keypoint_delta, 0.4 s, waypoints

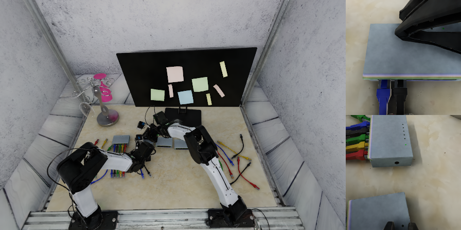R -182 839 577, -80 59 9, 7 -5 100, 11. L -184 856 487, -9 67 73, 99 1 12, 6. Camera 877, 0 74 67, 100 1 0

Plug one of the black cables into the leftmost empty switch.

R502508496504506486503509495 L500501500513499502488499499
